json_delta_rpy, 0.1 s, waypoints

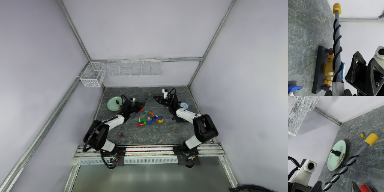R 406 -66 211, 59 79 -17, 34 -43 -83, 32. L 355 42 182, 56 -79 -24, 11 -22 97, 13. Camera -108 38 889, 62 0 -78, -2 -100 -1

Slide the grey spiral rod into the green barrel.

{"right": {"position": {"x": -37.6, "y": 23.4, "z": -33.6}, "rotation": {"roll": -27.3, "pitch": -7.8, "yaw": 14.4}, "grip": 0.35}, "left": {"position": {"x": -53.2, "y": 70.8, "z": 8.0}, "rotation": {"roll": 21.9, "pitch": 2.5, "yaw": -12.5}, "grip": 0.00}}
